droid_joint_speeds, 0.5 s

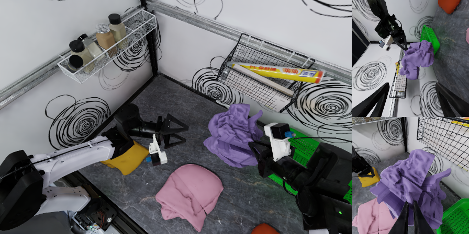R joints 14 101 96 -33 -39 -23, 445 -85 293, 45 75 -49, 84 -53 -5, 11. L joints -7 82 43 34 56 92, 361 121 268, 45 -89 -4, -4 2 -100, 92. Camera 148 5 766, 44 30 -85, 56 -83 0

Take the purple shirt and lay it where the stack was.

[0.00, 0.00, 0.00, 0.00, 0.00, 0.00, 1.00, -0.32, 0.38, 0.64, -0.39, -0.49, 0.09, 0.00]
